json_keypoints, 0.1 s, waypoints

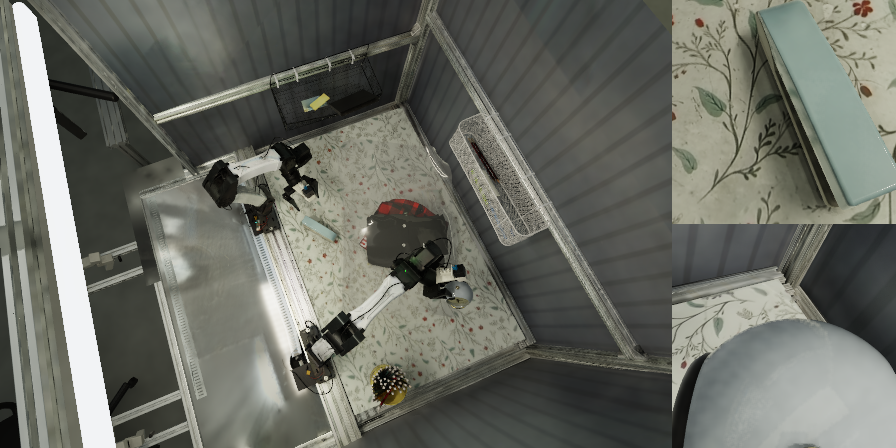R 489 -279 243, 62 -64 -46, -54 -77 34, 50. L 172 232 111, 17 -70 -70, -96 -27 4, 89. Camera 103 -252 1375, 11 27 -96, 93 -37 0
{"right": {"points": [414.1, -202.3, 298.0, 507.7, -251.6, 231.4, 469.8, -305.8, 255.2]}, "left": {"points": [151.9, 316.3, 194.0, 119.9, 217.9, 112.6, 224.4, 247.0, 108.6]}}

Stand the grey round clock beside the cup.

{"right": {"points": [435.8, -232.5, 281.2, 503.2, -306.4, 213.4, 485.3, -326.3, 223.3]}, "left": {"points": [129.7, 316.3, 171.9, 96.3, 214.8, 94.7, 202.7, 238.7, 94.3]}}
